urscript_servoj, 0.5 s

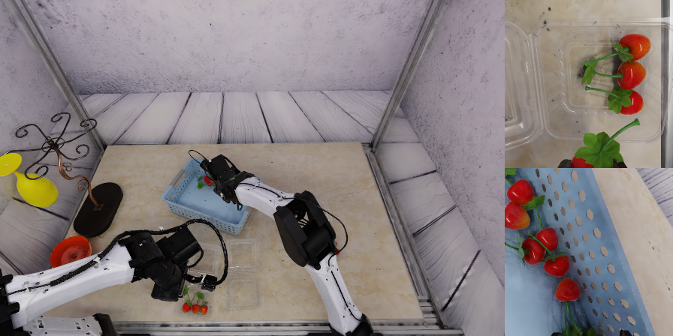R joints 41 130 102 -24 23 -21, 490 10 91, 71 5 -70, 57 -63 53, 31. L joints -52 73 48 -58 1 46, 134 130 83, 6 -10 -99, -99 14 -7, 22. Camera -131 -67 874, 66 0 -75, 0 -100 -1
servoj([0.7083, 2.2704, 1.7885, -0.4170, 0.3965, -0.3732]) # right
rq_move(163) # right
servoj([-0.9073, 1.2766, 0.8396, -1.0206, 0.0105, 0.8050]) # left
rq_move(192) # left

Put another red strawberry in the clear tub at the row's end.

servoj([0.6048, 2.4636, 2.0685, -0.7166, 0.1217, -0.5306]) # right
rq_move(161) # right
servoj([-0.9097, 1.3947, 0.6556, -0.6833, 0.0129, 0.7829]) # left
rq_move(224) # left
